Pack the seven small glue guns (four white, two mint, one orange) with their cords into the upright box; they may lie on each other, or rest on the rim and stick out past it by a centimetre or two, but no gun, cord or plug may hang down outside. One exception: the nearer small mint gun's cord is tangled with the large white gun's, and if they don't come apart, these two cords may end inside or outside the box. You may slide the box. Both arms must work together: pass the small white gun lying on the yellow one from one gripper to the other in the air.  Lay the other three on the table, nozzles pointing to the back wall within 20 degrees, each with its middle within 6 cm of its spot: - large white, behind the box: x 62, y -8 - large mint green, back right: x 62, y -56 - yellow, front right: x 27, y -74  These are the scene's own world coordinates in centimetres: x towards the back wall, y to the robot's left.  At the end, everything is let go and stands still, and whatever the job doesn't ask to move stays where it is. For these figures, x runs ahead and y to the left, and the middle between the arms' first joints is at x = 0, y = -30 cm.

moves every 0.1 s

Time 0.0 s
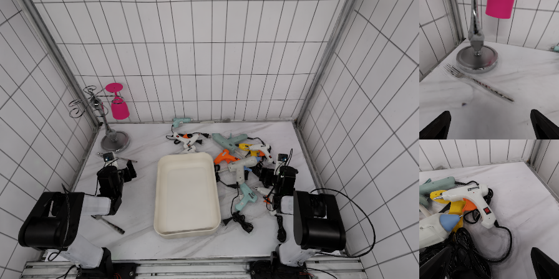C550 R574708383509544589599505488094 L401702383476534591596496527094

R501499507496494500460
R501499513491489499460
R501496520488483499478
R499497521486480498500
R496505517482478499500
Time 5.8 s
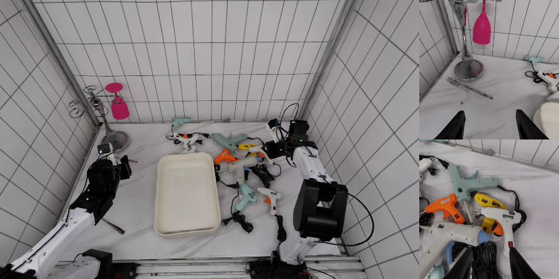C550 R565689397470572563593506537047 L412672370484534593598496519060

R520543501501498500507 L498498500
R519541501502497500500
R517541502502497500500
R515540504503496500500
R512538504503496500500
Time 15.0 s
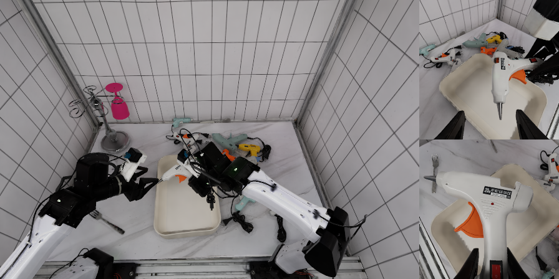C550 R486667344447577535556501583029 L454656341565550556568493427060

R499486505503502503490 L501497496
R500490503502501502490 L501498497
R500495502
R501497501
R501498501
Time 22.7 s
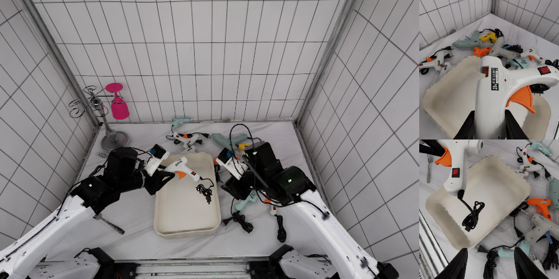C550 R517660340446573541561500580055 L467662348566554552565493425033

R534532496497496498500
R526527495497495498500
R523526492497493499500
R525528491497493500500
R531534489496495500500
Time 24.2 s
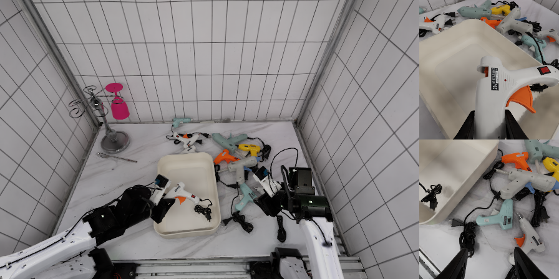C550 R546682336458576550577501564055 L465687335553561560578492438033

R521525497492522499500 L493523507500477499490
R523526498492525498500 L493523508499474499490
R526531496491528498500 L493531507498471500490
R528532495491530498500 L491539505496470502490
R529531495492531498500 L486542507495468504490
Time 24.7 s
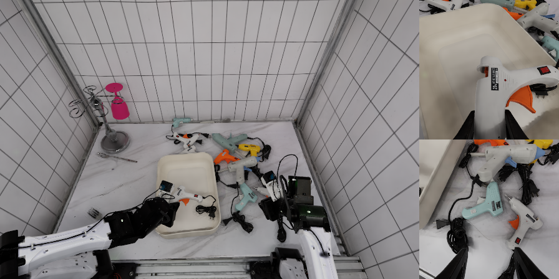C550 R553690335475580554592503538055 L468698335535564568592490463033

R530531495492532498500 L485541508496468504490
R529529495493531498500 L486536508497469504490
R526527496493528498500 L489526507499473502490
R523523496494525498500 L491519506500477502490
R517516498496518498500 L488512504501483503490
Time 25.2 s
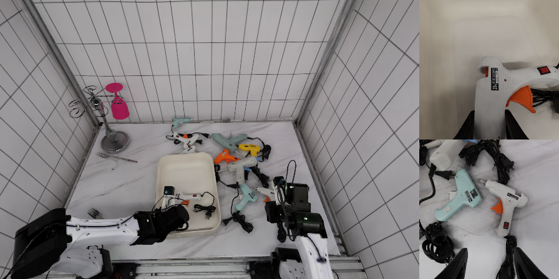C550 R561698333493584554600503508055 L468711337514569571599489492033

R515515497496515498500 L486511504501485504490
R513514497496513498500 L485512503501487506490
R512515496496512498500 L486513502500488507490
R511515496496512498500 L486513501500490508490
R511514496496511498500 L485512500500490508490
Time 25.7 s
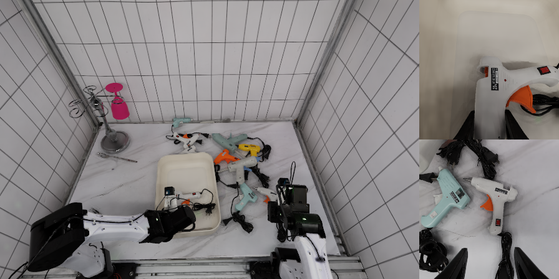C550 R565701333500585553600503495055 L469714338506570571599486505033

R510514496496510498500 L484513500500491509490
R511514496496510498500 L484513500500491509490
R509513497497508498500 L483510499500493510490
R507511497497506498500 L483507499501495510490
R506509497497505498500 L483504499501497510490
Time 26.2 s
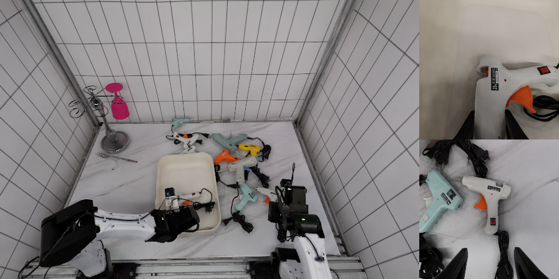C550 R566702332504585552599502488055 L469717338502572570598486512033

R505508497497503498500 L483504499501498510490
R504508497497503499500 L483504499501498510490
R504508497497502499500 L483503499501498510490
R503508497497502499500 L485503499501499509490
R502506498498502499500 L488503499500499507490
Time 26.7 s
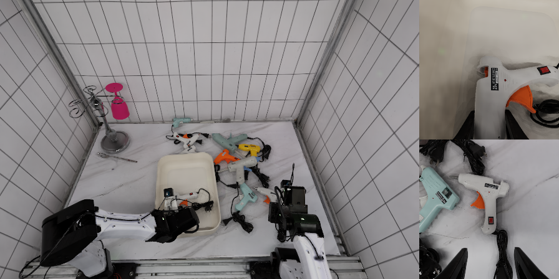C550 R567704332506586551599501486055 L466717338497571571599491514033

R501503499 L492503499500500505490
L495502499500500503490
L498502499
hold
hold
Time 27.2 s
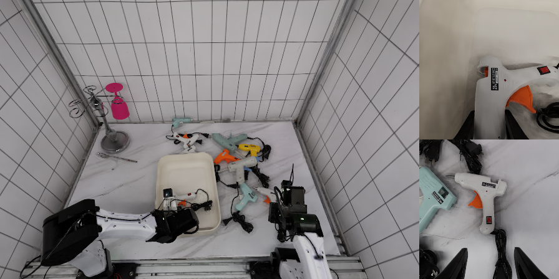C550 R568704332507586550599500485055 L465718338494570571599494514033

hold
L500501499499501500518
L500501499499500500518
L500501499499500500516
hold
hold
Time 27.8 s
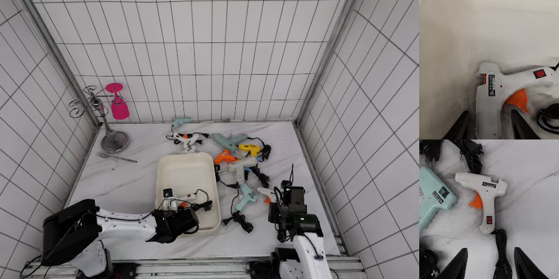C550 R567704332507586550599500485055 L465718338494570571599494514049

hold
L500486499
L501471499
L502456500
L503462500501501497500
L499463500
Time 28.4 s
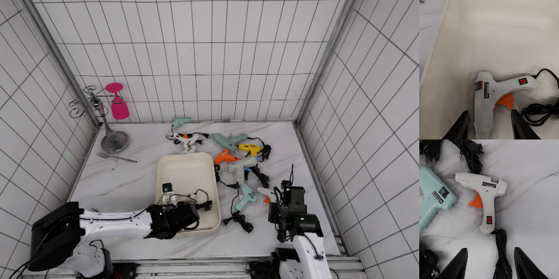C550 R567704332507586550599500485055 L466708339495570571599493514049

L496464500
L498455503
L498453514499496499500
L494459522499492500500
L490469526498490502500
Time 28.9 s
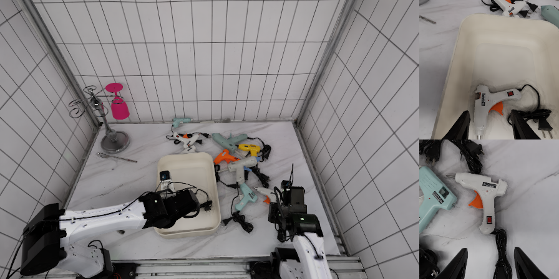C550 R567704332507586550599500485055 L466693342494569572598491517049

L489482531497489503500
L490490535497488503500
L490492540497486502500
L494494527498491501500
L495492528499491499500
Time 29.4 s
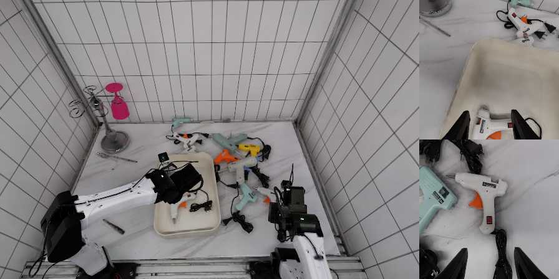C550 R567704332507586550599500485055 L463687357479570568594495534049

L494492531499489499500
L495490542500486499500
L494493531500489499500
L493494528500489499500
L492493531500488499500
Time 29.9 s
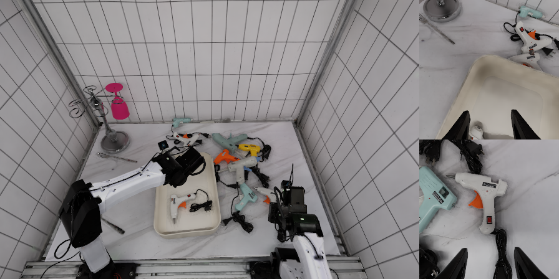C550 R567704332507586550599500485055 L462685370470571564589495546049

L493491542500485499500
L492494531500488499500
L491497529500487500500
L491498529499486501500
L492498539500483501500
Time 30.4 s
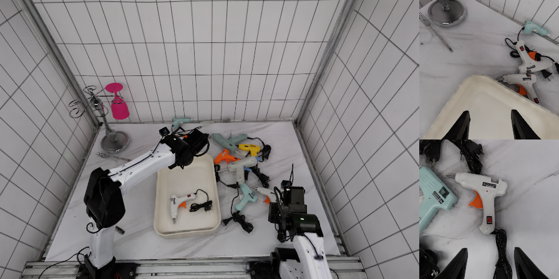C550 R567704332507586550599500485055 L463683385462571560580492560049

L489503542500485494500
L487506539500488488500
L490504524500492489500
L498506528500494483500
L505511532501495479500
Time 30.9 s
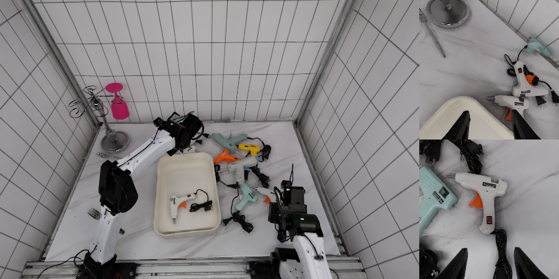C550 R567704332507586550599500485055 L458684399462574555569483570049

L509518539501495475500
L509521544502495473500
R501512509 L510519541503495473500
R501524517500499500500 L513516536503496475500
R502531523 L514512531503497477500
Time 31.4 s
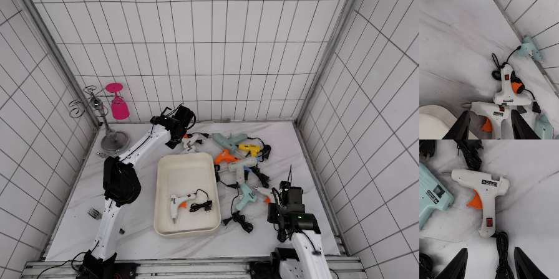C550 R567710333507588547599500485055 L458691413477581555557465575049

R502521522 L514506524503499482500
R503513524505499499500 L511506521503499484500
R503509523507499499500 L509505519503499486500
R503511520506499499500 L508504520503498487500
R502511516504499499500 L506504519502498488500
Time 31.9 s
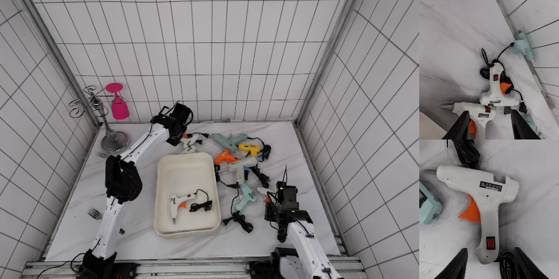C550 R568719338507588547599500485055 L461694419487582556550457575049

R502508514504499500500 L506503517502499489500
R502506513504499500500 L505503514502499490500
R502504512504499500500 L504502513502499491500
R502505511503499500500 L505501513502499492500
R502506509 L504502513502499492500
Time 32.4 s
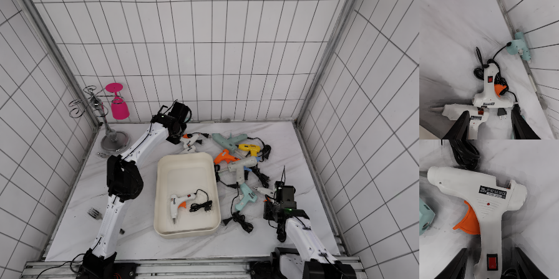C550 R568723340507588547599500486055 L461695422491582557546453575049

R502506508 L504502512502499492500
R502503506 L502502509501500493500
R501503503 L502501509501500494500
R501503500 L502502508501500495500
R501503499 L503502507501500496500
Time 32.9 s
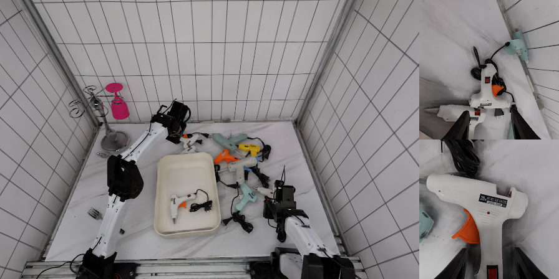C550 R568723342507586550599500486055 L461695423493582557544451576049

R501503499 L502501506501500496500
R501503499 L502500506501500496500
R500503499 L502500506501500496500
R500503498 L501499505
R500503497 L501499503
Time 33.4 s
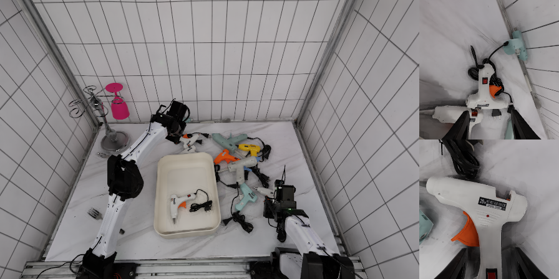C550 R568723343507586550599500487055 L462695424496582557542449575049

R500503496
R499503496
R499503496
R499503496
R499503496
R499503496498500500460
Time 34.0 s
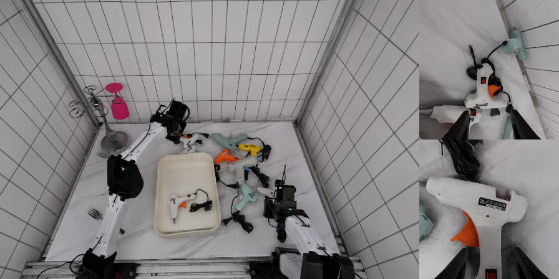C550 R568723343507586551599500487046 L462695425497582557542449575049

R499502496498500500460
R500503496498500500463
R500502496498500500474
R500502496498500500474
R499502496498500500474
R499487496 L500506503501500501500
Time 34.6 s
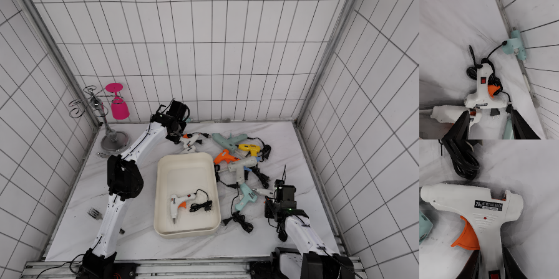C550 R568723343507586550599500486026 L462695425497582558542449575049

R500472496 L500512507
R501460499 L500517510
R498450506 L499522511501500502500
R495442513506498499490 L497521512
R493442515507498499490 L497515513503500502500
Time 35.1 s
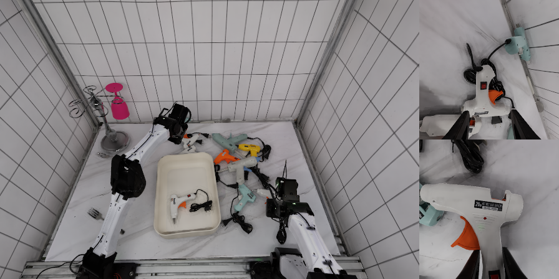C550 R567713339505590543599500488026 L463701428497581558541448575049

R489442516508497499490 L495515513503500502500
R485443515508496499490 L495519512502500502500
R484445515509496499490 L495520511501500503500
R484443516509497499490 L495522510501500503500
R484444517509498499490 L495522509501501503500
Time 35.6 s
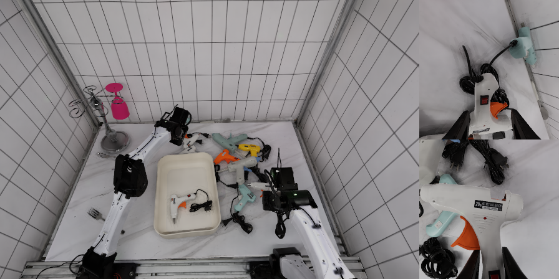C550 R559698340500591542600501497026 L463709431497581559541447574049

R485446517509498499490 L495516509
R491458516509500499490 L495511507
R493463514509501499490 L495513506
R494465514510501499490 L495515504
R492462517511500500490 L495515504
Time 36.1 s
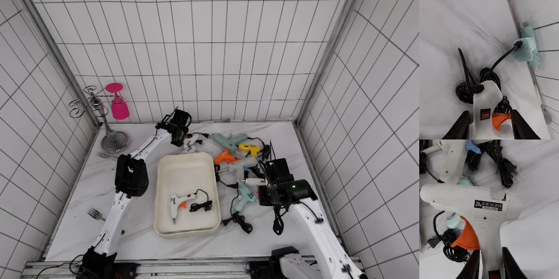C550 R555690339499592540600500502026 L463712434497580560541446573049

R493462519512500500490 L496511504
R495465519512501500490 L495507504
R495468518511501500490 L496505504
R496469518511501500490 L496503504
R496469518512501500490 L496504504
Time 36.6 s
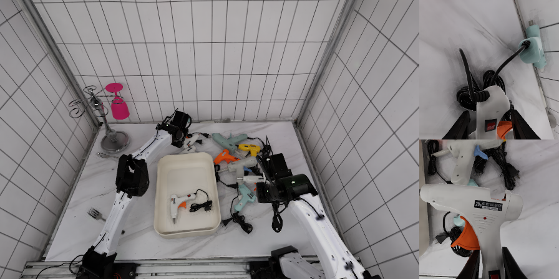C550 R552684340498592540600500505026 L462716434497580560542447574049

R496469519512501501490 L496505504
R496470518512501501490 L496504504
R497472519512501501490 L497502503
R497474518513502501490 L497500503
R498476518513502501490 L497499503
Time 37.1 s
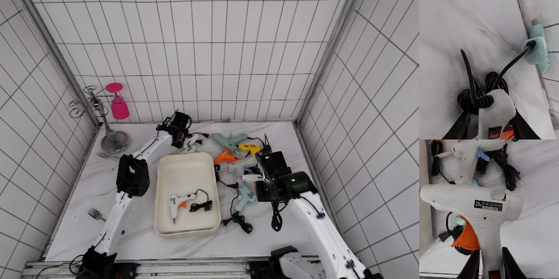C550 R551683340498592539600500506026 L462717435496580559542447574049

R498476518513502501490 L497499502
R499476519513502501490 L497499502
R499476519513502501490 L497499502
R499478518512502501490 L497500501
R499483515510501501490 L497500500
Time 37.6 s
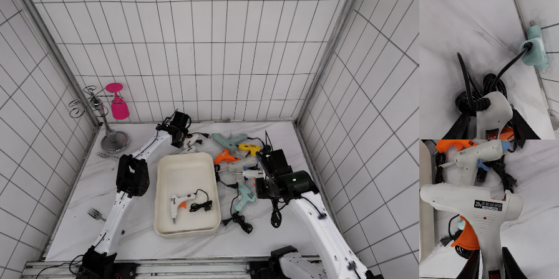C550 R551679343499589545600500504026 L462717435496580560543447573049

R499489510507501501490
R499494505504500501490
R499497503
hold
hold
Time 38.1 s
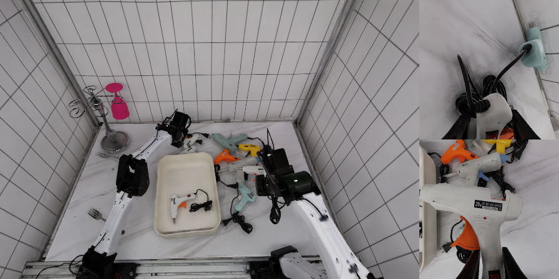C550 R551677345498587549600500504026 L462717435496580560543447573049

hold
hold
hold
hold
hold
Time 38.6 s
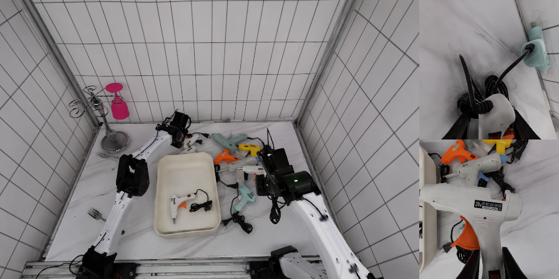C550 R551676345498587550600500504026 L461717435496580560543447573049

hold
hold
L501499500500500500460
L501498500500500500460
L501498500500500500469
L500500498499499500473
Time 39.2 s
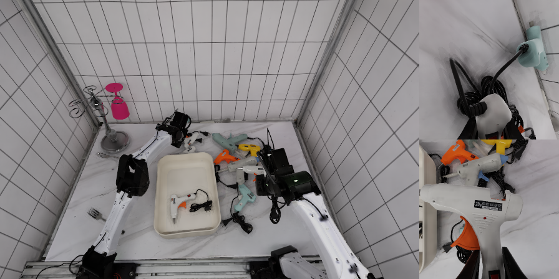C550 R551676345498587550600500504026 L461717435496579561543447573027

L500500499499499499473
L501500499499499499474
R485501501499498500490 L501489500501500499490
R470501503499497500490 L500479502503500498490
R459501505498497500490 L500469503505500498490
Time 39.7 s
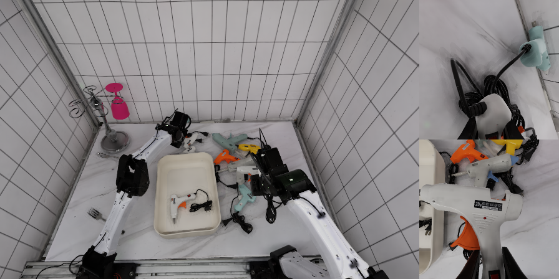C550 R544676345494587548599501510026 L461717435495580559543448574027

R473502505 L501468504506500497490
R476501506500503499490 L501457504508500497490
R473499506500503499490 L500446505509500496490
R464498508500501498490 L500437505511500496490
R473500507 L500443505510500496490
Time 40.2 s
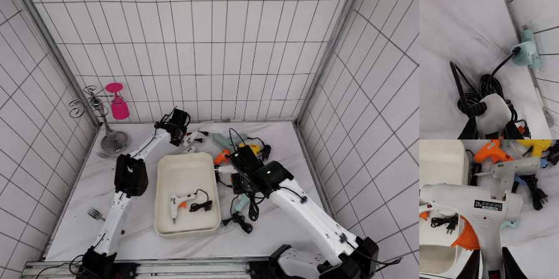C550 R528676346491589545599502516026 L461711434496579561543446573027

R476502507500503498490 L500442502510500496490
R474501506501503498490 L500443499509501496490
R464499508501501499490 L500442496509502497490
R473501507 L500449497508502497490
R474501507501502498490 L501450494508502497490
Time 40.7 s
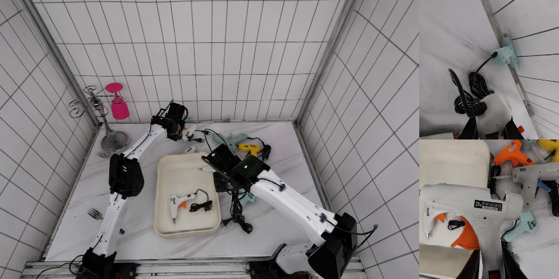C550 R515677348489589543598503519026 L460698433497576565541442570027

R472501507501502498490 L501452491507503498490
R463500508500500498490 L502450488507504498490
R475503506 L503453492508504498490
R476508506499501497490 L504451491508504498490
R474510505499500497490 L504451490508504497490
